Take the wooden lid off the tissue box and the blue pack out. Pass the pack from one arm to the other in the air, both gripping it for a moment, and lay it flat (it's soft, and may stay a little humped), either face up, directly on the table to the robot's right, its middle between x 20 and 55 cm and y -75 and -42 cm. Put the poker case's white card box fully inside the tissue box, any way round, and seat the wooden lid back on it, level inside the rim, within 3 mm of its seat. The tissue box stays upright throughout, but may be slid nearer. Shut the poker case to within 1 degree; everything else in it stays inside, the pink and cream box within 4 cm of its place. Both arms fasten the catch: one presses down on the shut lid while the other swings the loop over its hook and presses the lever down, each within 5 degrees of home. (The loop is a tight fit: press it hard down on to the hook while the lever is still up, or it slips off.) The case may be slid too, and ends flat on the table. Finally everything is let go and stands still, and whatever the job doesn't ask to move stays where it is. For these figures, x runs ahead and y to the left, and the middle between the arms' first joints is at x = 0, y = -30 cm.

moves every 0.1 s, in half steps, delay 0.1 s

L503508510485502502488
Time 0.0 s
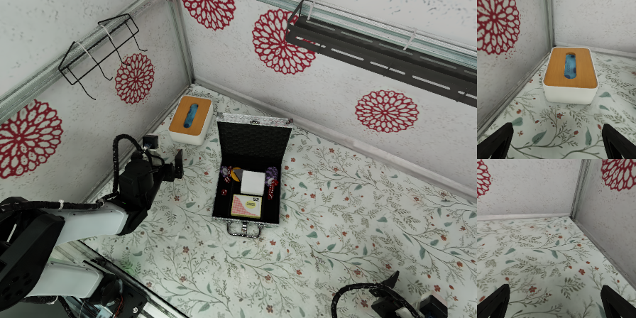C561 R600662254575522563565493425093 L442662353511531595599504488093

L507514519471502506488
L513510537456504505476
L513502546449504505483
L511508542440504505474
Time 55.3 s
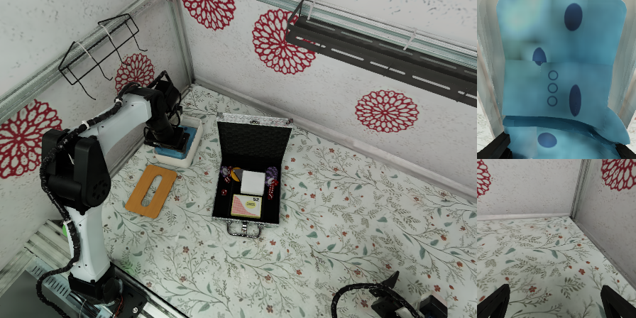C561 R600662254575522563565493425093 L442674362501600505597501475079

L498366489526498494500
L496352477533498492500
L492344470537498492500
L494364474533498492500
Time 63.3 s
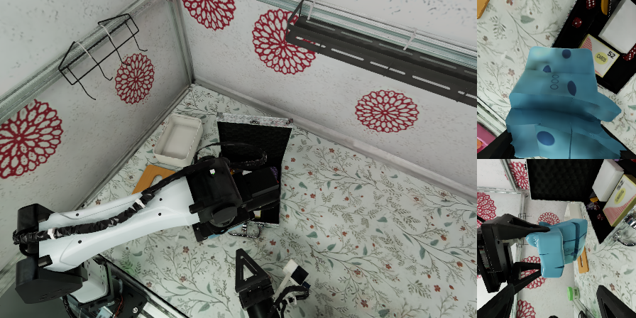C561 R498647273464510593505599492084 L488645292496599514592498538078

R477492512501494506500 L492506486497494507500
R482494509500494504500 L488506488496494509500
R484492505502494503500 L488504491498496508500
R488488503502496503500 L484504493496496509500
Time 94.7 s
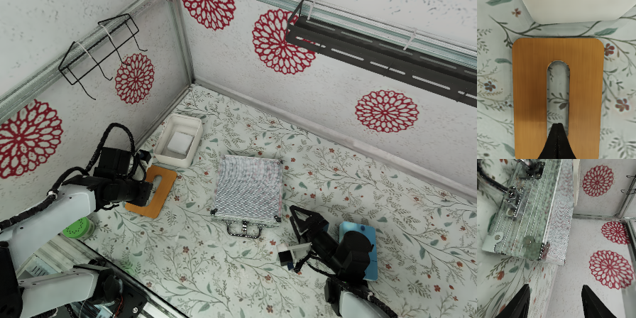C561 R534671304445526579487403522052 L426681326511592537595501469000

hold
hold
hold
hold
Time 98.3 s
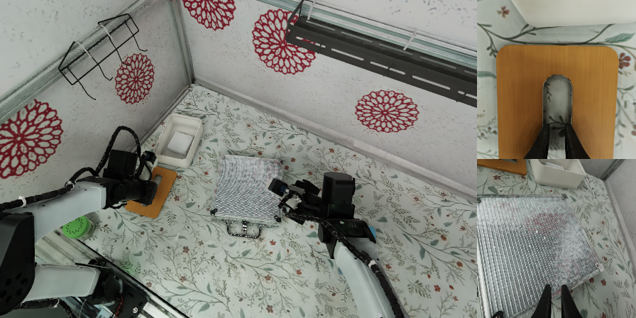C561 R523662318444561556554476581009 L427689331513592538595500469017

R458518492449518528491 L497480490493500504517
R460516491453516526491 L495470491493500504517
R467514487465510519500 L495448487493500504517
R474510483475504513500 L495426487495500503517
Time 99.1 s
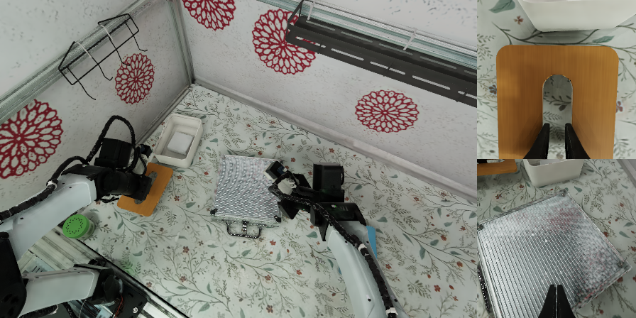C561 R520664318442565549563498578000 L426674329511593534595500469017

R483504487493498504500 L511420519499500498517
R489502493 L527438545496498498517
R495502496 L541458564492498495517
L540480560491496496517
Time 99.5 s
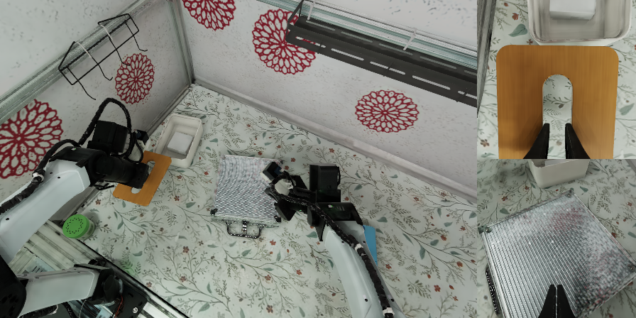C561 R517664317440565546562501578000 L430666337511595531595498470017

L540486560488496496517
L543480565490494494517
L545476571491494493517
L549478571491494493517
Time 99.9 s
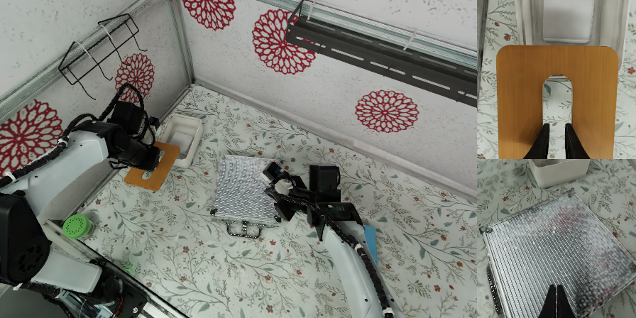C561 R517664317440565546562502578000 L435667347511596525596496473017

L549480566489494493517
L550480564488496491517
L547484563490496492517
L541486553491496493517
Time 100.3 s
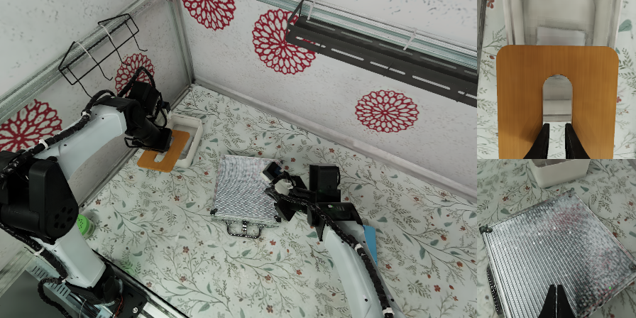C561 R517664317440565546562502578000 L442667361513597521597492476017

L534486541492498495517
L528492532494498494517
L522494524497500495517
L519496521500500496517
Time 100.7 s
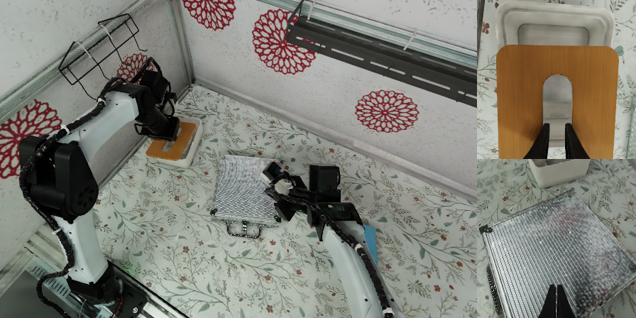C561 R517664317440565546562502578000 L444669367513597518597491478017

L517494520501502497517
L517492520502502496517
L517490520502502496517
L516492519502502496517
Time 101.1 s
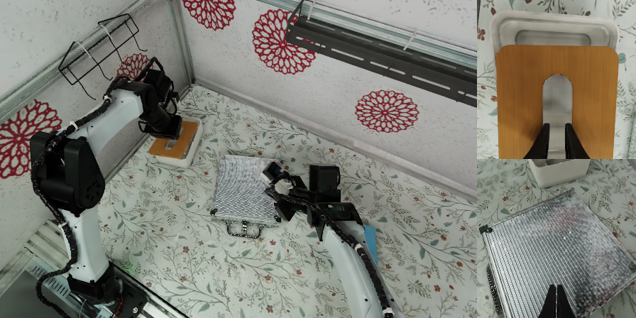C561 R517664317440565546562502578000 L445671370513597518597491478017

L516492519502502496517
L516492519502502496517
L515492514502502496517
L512490509501502497517
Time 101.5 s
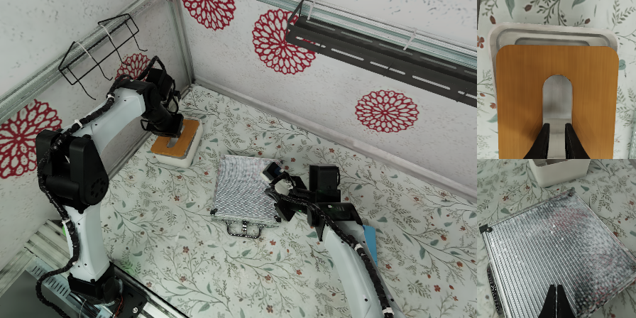C561 R517664317440565546562502578000 L446671372514597519597491478017

L511490503501502497517
L511490503501502497517
L510490501501502497517
L510490501501502497517
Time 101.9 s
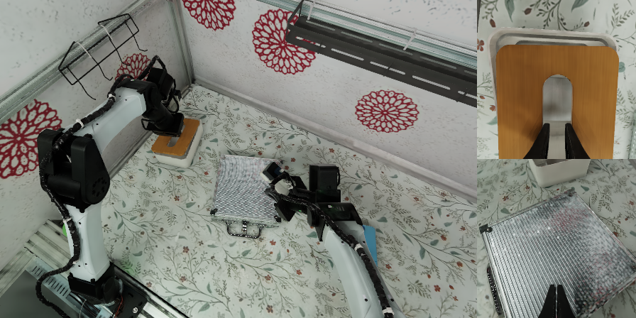C561 R517664317440565546562502578000 L446671372514597519597490478017

L510490501501502497517
L508490502501500497517
L505492501502500499517
L503496501502500499517
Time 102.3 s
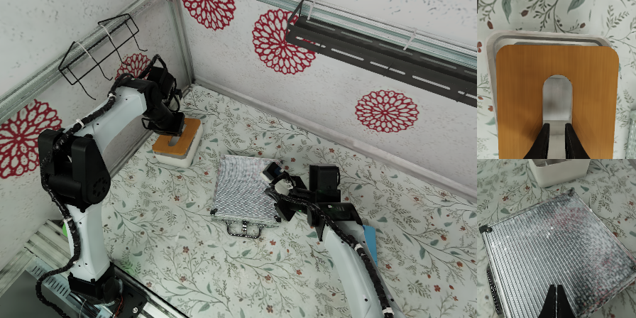C561 R517664317440565546562502578000 L447670373515597519597489477017

L500498500500500500517
L500498500500500500517
L499498498500500500517
L499496503502500499517
L500494504502500499517
L494494506503500501517
L486494508503498501517
L482496509503498501517
L477496509503498501517
L481498507501500502517
L481498507500500500517
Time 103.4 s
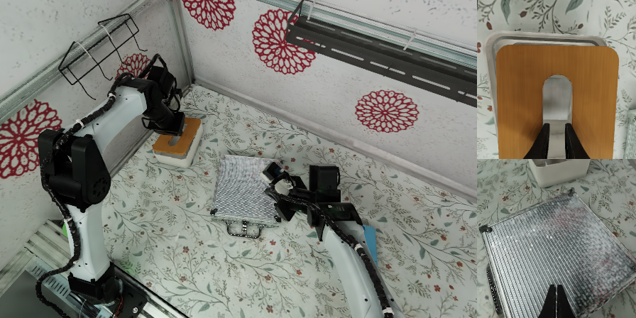C561 R517664317440565546562502578000 L447670373515597519597489477017

L483502510503500501517
L487506513504500500517
L488510514506500499517
L489512516506502499517
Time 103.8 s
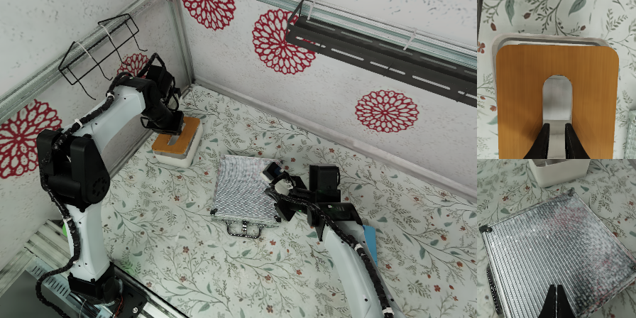C561 R517664317440565546562502578000 L447670374516597520597489478017

L489518516506502499500
L486522515507502500500
L486526515507500500500
L487526517509500499500
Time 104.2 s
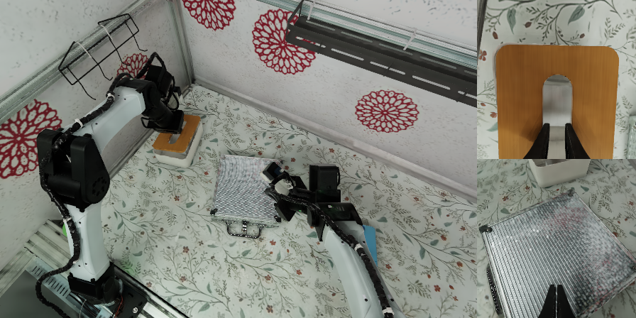C561 R517664317440565546562502578000 L447672375517596522597489477017

L487522522511500498500
L487522522511500498500
L483520515508502505500
L483518510505502509500
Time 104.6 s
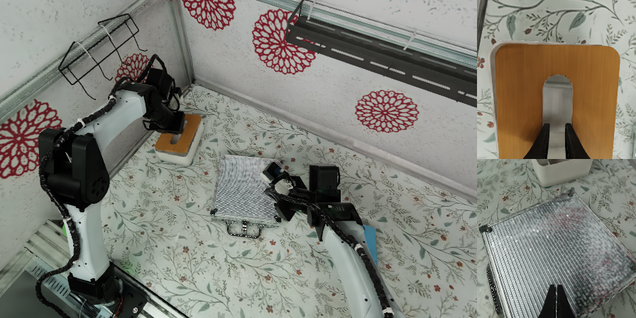C561 R517664317440565546562502578000 L447673378518595526597488477017

L481520507506502515500
L479522508507502519500
L476524507506500522500
L475522505504500523500
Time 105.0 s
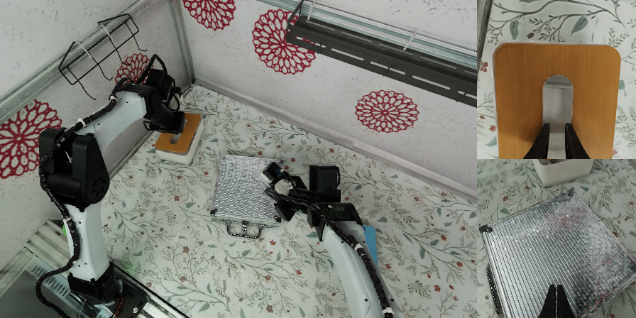C561 R517664317440565546562502578000 L446674378514595528597493477017

L480520505504500519500
L481518504504500514500
L481518504503500512500
L481516504503500510500
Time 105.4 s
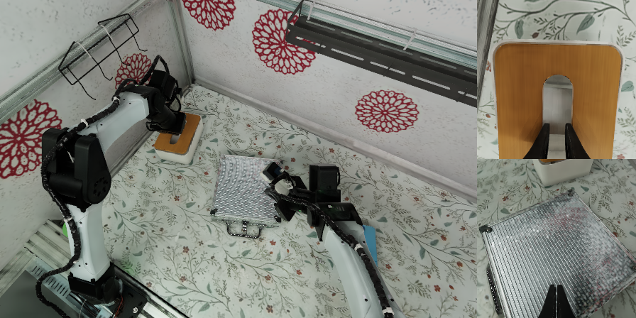C561 R517664317440565546562502578000 L446674379511595529597496477017

L483516503502502508500
L487514501500502507500
L489510497
L492508495
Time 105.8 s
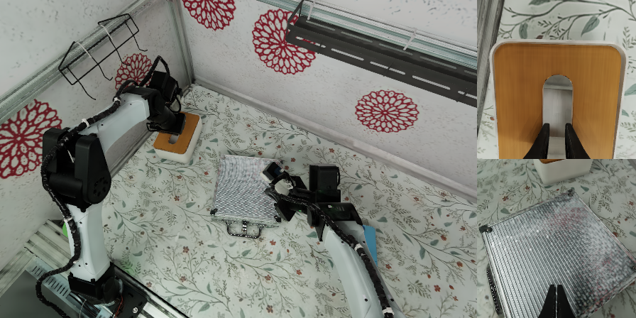C561 R517664317440565546562502578000 L445675379509595531597499476017

L492510495
L494508494
L496508493
L496508493
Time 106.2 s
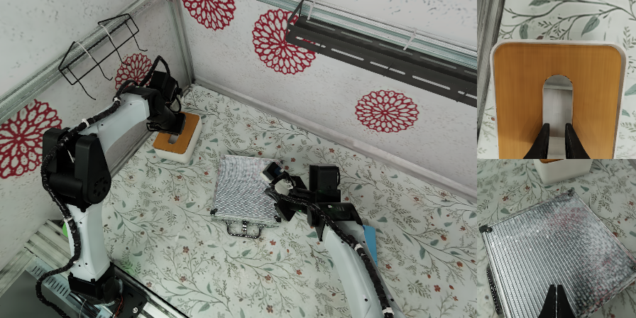C561 R517664317440565546562502578000 L445675380508595531597500475017

L497508495
L497508495
L498508497
L498506497
L498506497
L498506497
L498504497
L498502497
L498502497
L498502497
L498502497
L498502497
L498502497
L498502497
L498502497
L498502497
L498502497500498500491
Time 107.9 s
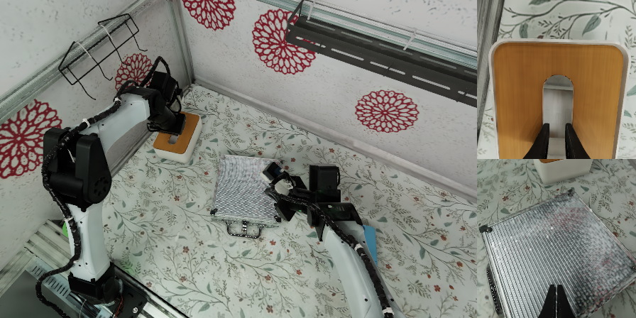C561 R517664317440565546562502578000 L445676380508595531597500475017

L498502497500498500491
L501502497500498500493
L509484511507500496500
L512474521512500493500
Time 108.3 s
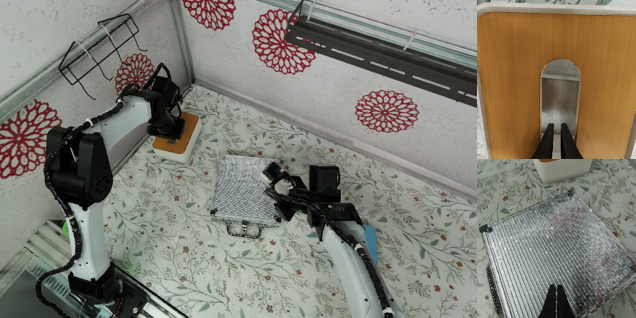C561 R517664317440565546562502578000 L443680376504597525597502476009

L512474521512500493500
L512474521512500493500
L511474519510500494500
L509476515510500494500
L508478509507500496500
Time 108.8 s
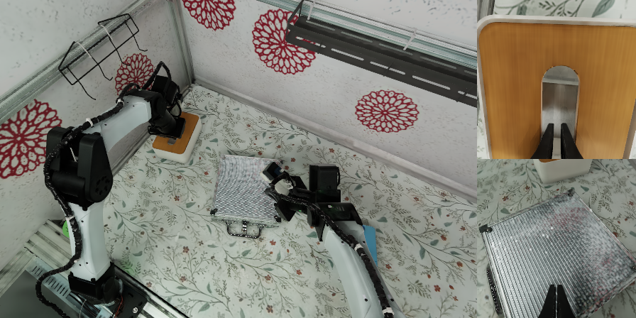C561 R517664317440565546562502578000 L443679378505596528597502476009

L507480508505500497500
L500500500500500500500
L500500500
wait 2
R502510499 L500488500
R502520499499498498500 L500476500
R502532499 L497456490502500499500
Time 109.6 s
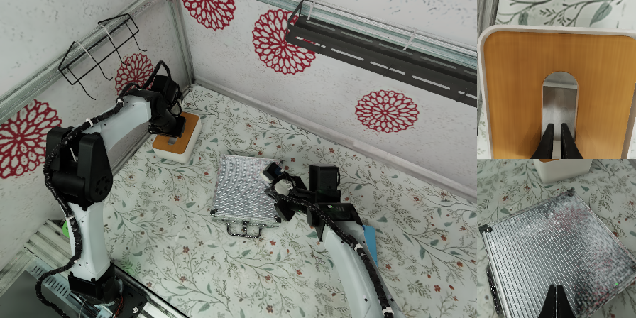C561 R517665317440565546562502578000 L444678379506595529597502476009

R503536501 L494444478503502498500
R503536501 L494454474
R503534501 L493464465503502498500
R502528503 L490486460502502499500
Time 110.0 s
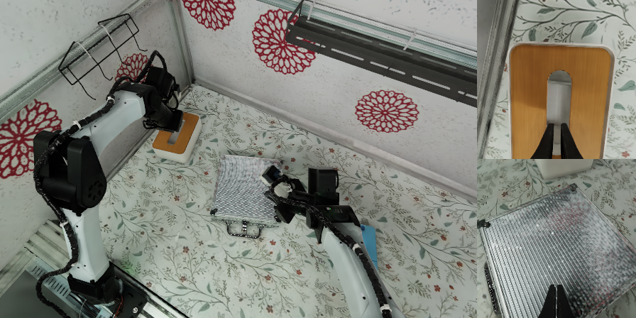C561 R517668316440566546562501579000 L443667377508593535597501476009

R502526503 L489500455498502501500
R502526503 L492496467502504499500
R501526502 L494492478
R503524501 L497498483
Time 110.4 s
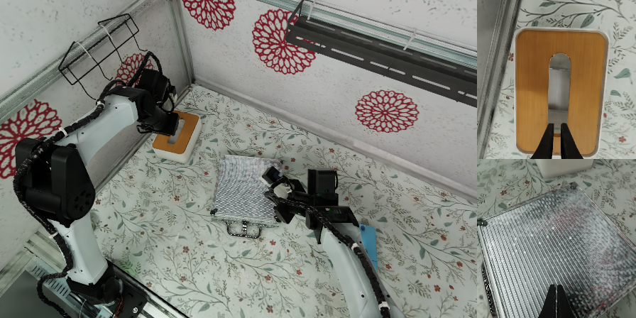C561 R517669316440565546562501579000 L442665373508593536597501476009

R503524501 L496500486503504501500
R503526501 L495504484
R503528501 L494504478501504502500
R503530498 L495498480503504501500
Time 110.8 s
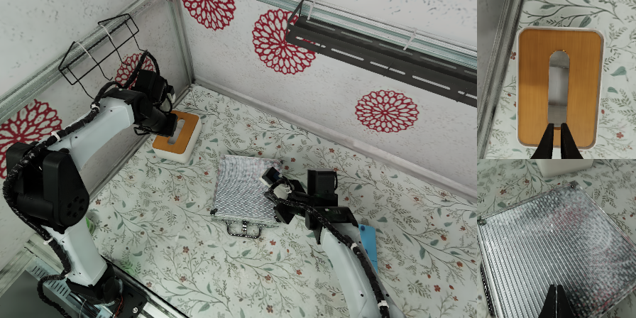C561 R517670316440565546562501579000 L442664371509592538597501476009

R503528501 L495500484
R503524501 L497504490
R504520502 L499510494
R503518501 L498516492
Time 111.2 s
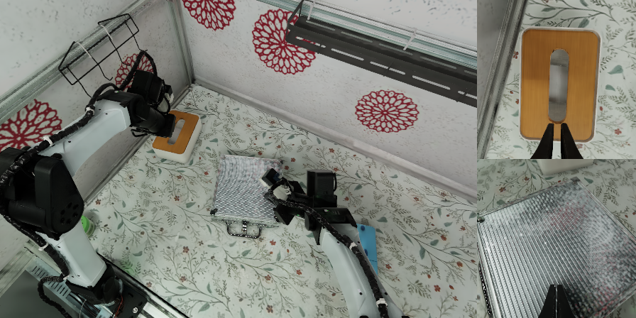C561 R517671316440565546562501579000 L442662370509591540597501476009

R503518501 L498514492
R503518501 L498506497
R503518501
R503512501
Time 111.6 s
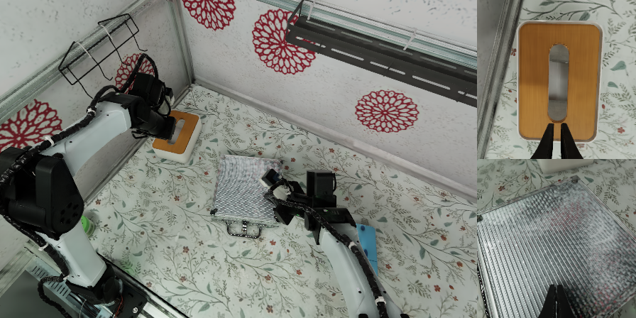C561 R517673316440566546561501579000 L441663369509592539597501474009

R503504501
hold
hold
R503504501 L506498494506498499500
R503508501 L513494487513496499500
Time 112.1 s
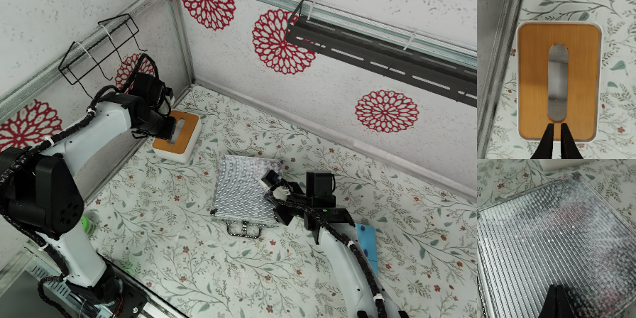C561 R518673316440566546561501579000 L441664368509592539597501474009

R503514501 L527492463518494499500
R502520499 L539486449524492497500
R501520497 L540482458524492497500
R501524495 L540484458521490497500
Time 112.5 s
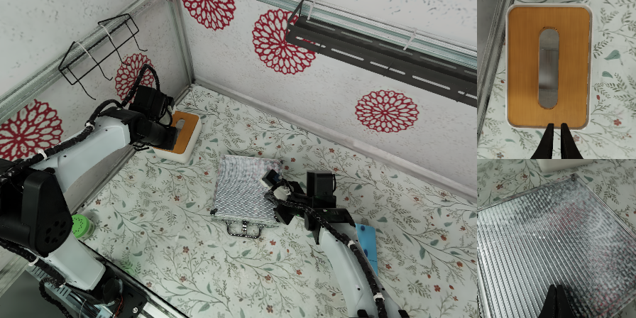C561 R518673317440564547561500579000 L446664358511589545596502473009

R502530492495500499500 L534488459521486497500
R503534489492500498500 L534498440520486498500
R503534489492502498500 L527498456515488498500
R503534489491502496500 L525492460518486499500
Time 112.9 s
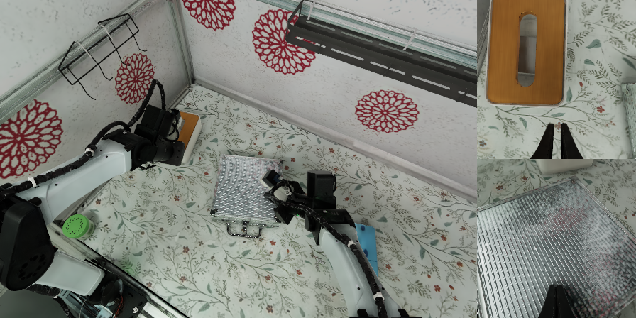C561 R518673318439563547561499580000 L451664348511586550597503474009

R503534489489502497500 L527494459518484499500
R502534487489502497500 L528500437519484500500
R502534487489502497500 L523498453513486499500
R503534486489502497500 L518496456516484500500
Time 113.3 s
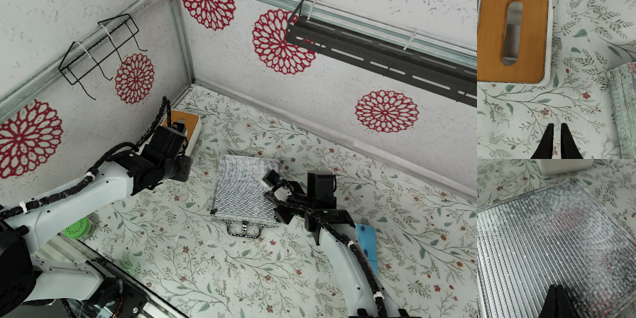C561 R518673318439563548560499580000 L456665338510583556597504476009

R503534486489502497500 L521496453518482499500
R504532488489502497500 L525502432519484500500
R502532487489502497500 L518498452514486501500
R503530489489502497500 L515496459516482500500
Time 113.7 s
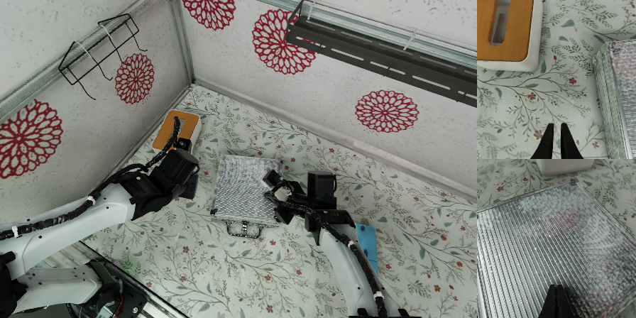C561 R518673318438562548560499580000 L462665328509578561597505478009

R503530489489502497500 L515498454518480499500
R503530489489502497500 L520504432519484500500
R503530489489502497500 L512500451516486500500
R503530489489502497500 L506498455517482501500
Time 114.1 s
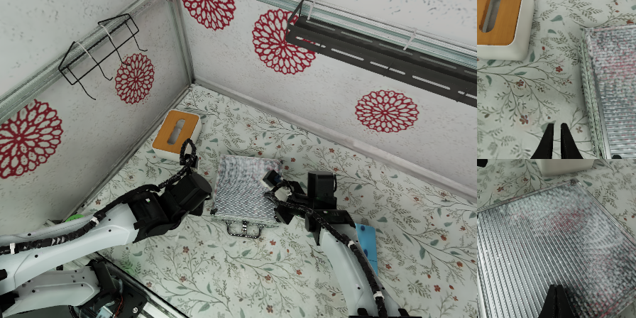C561 R518673318438562548560499580000 L467665318510575565597506478009

R503530489491502496500 L505500450518482503500
R503530489491502496500 L515504431519484505500
R503530489489502497500 L503506450515486505500
R503530489489502497500 L499508456516482504500
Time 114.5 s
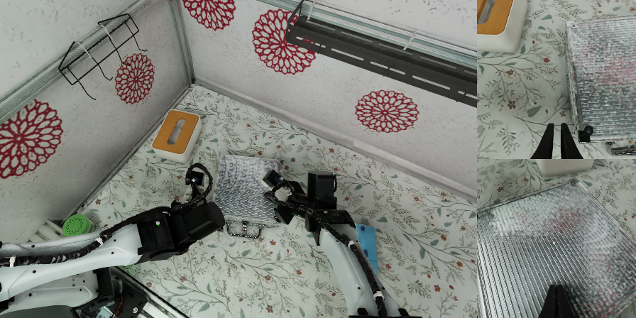C561 R518673318438562548560499580000 L472665308511570570598505481009

R503530489489502497500 L505506453518482503500
R503530489489502497500 L519506435521486504500
R503530489490502494500 L516500453517488501500
R503530489490502494500 L526494466520486495500
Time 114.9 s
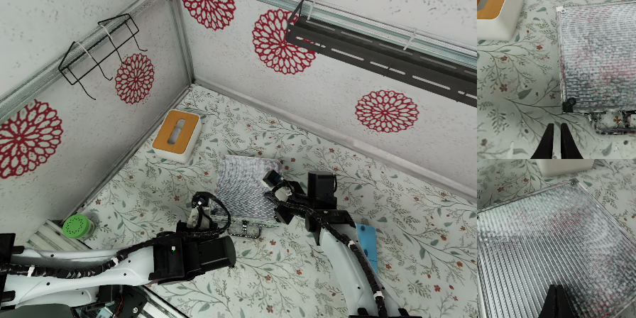C561 R518673318438562548560499580000 L477667298510567573598506481009

R503530489490502494500 L535494470523484491500
R503530489490502494500 L546498463524486493500
R503530489490502494500 L558508468529490490512
R503530489490502494500 L560512483534490487512
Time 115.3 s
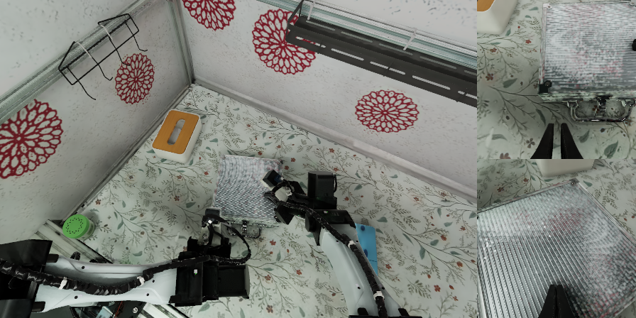C561 R518673318438562548560499580000 L484669291511563577599502485014

R503530489490504494500 L552514494535490488507
R503530489490504494500 L554514500533492489513
R503530489490504494500 L550512505532494490513
R506530490490504494500 L545510508528496493507
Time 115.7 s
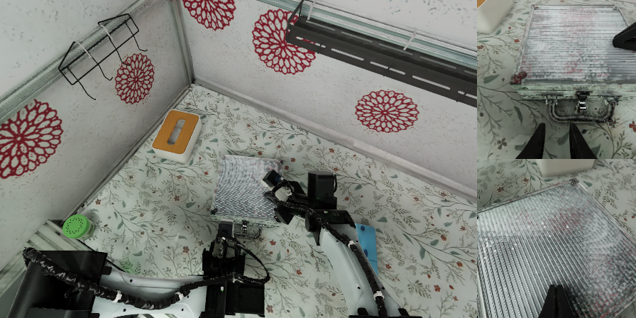C561 R518673318438562548560499580000 L493674290511553584599499488032

R506530490490504494500 L536510506526498496500
R506530490490504494500 L531506505522498498500
R506530490490504494500 L523500503520500498500
R506530490490504494500 L517502501517500501506
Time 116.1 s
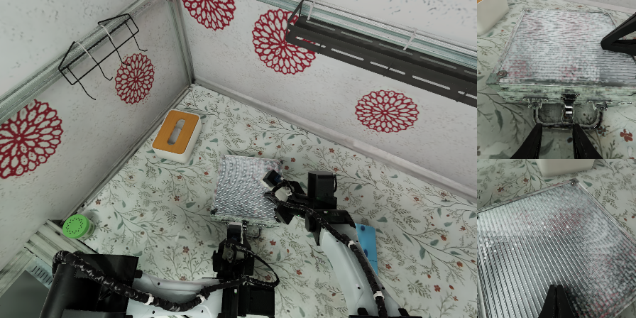C561 R518673318438562548560499580000 L497676291511548587599497489032

R504530488490504494500 L512506500516500504506
R503530489490504494500 L512512500516500507500
R504530488490504494500 L511514498514500508500
R506530490488504496500 L511512498514500508500
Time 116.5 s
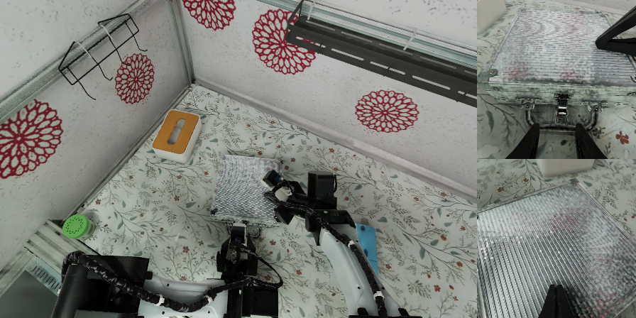C561 R518673318438562548560499580000 L499678291511547588599498489038

R506530490488504496500 L511508498513500506500
R504530488488504496500 L506506499513500506500
R503530489488504496500 L502502499513500506500
R504530488488504496500 L500500500513500506500
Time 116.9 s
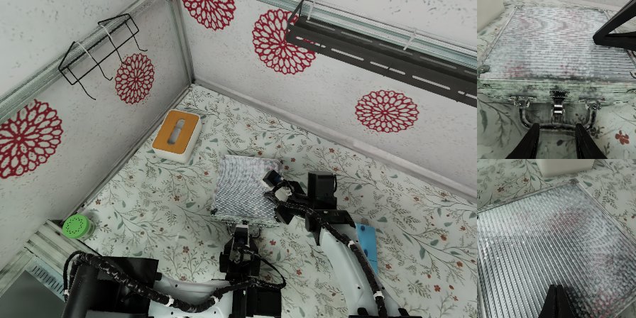C561 R518673318438562548560499580000 L500679291511547588599498489038

R504530488488504496500 L500498500512500504500
R504530488490504494500 L499500498513500506500
R503530489490502494500 L499500498513500506500
R503530489488504496500 L497500499510500506500
R504530488488504496500 L494498501508500505500
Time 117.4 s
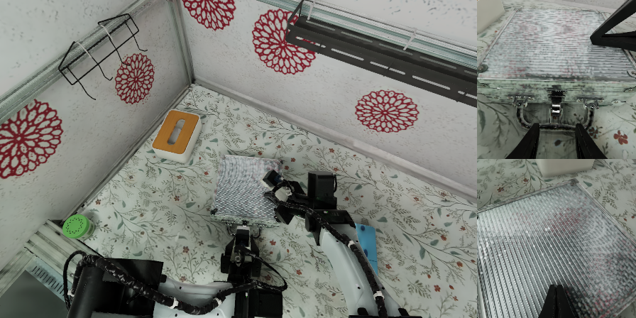C561 R518673318438562548560499580000 L501680291511543590599500488038

R504530488488504496500 L495496503
R504530488488504496500 L497498502
R503530489488504496500
R503530489488504496500
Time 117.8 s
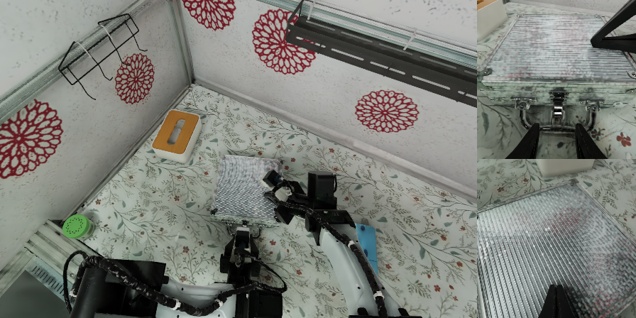C561 R518673318438562548560499580000 L500679291510541591599501489038

R504530488490504494500
R504530488490504494500
R505530492488504496500 L506508506498500497500
R505530497488504496500 L513516511498500492500
R505530497488504496500 L513522518498500492500
R504530495488504496500 L510524520
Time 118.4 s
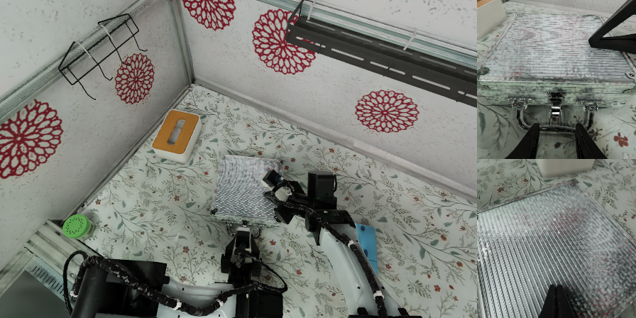C561 R517673318437562548560499580000 L502680291512541590599497488038

R505530492488504496500 L503524524
R505530492488504496500 L500518519
R504530491488504496500 L498518515498500504500
R504530491488504496500 L495520515499500505500
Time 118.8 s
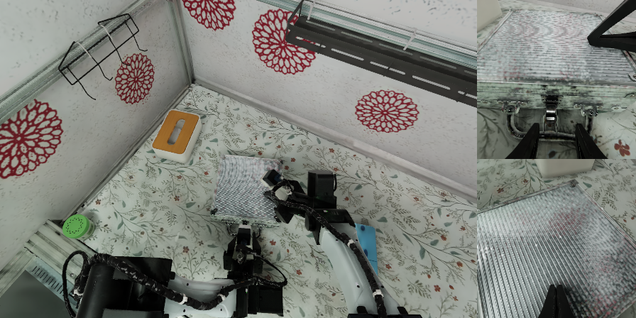C561 R517673318437562548560499580000 L503682293512541590599497488038

R504530491488504496500 L490522518498500508500
R504530491490504494500 L488522519499500510500
R504530491488504496500 L489516516498500508500
R504530491488504496500 L493512511
